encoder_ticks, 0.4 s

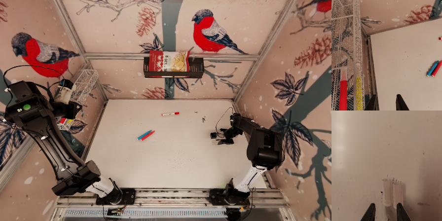R joints -12 106 68 -54 -19 -109, 317 -319 41, 1 32 -95, 99 10 5, 27. L joints 41 89 125 -86 31 43, 298 444 415, 74 -4 -67, -17 -98 -13, 23. Camera -100 46 874, 64 0 -77, 0 -100 1
1907,3257,2821,1436,1833,809,27,2510,3063,3466,1068,2403,2532,23

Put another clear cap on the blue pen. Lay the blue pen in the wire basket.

1907,3257,2821,1436,1833,809,27,2405,3018,3333,1156,2399,2529,27
